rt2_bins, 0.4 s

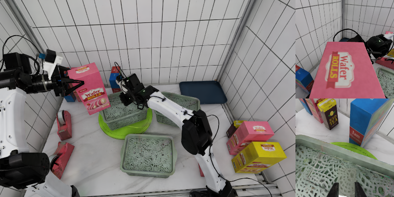R 476 93 196, 60 49 -64, 63 -77 0, 22. L 366 231 432, 40 -89 -23, -91 -42 2, 62. Camera -94 -15 818, 66 -2 -75, -6 -100 -2

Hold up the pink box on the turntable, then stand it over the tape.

0 128 128 129 128 128 128 211 128 128 128 128 128 128 112
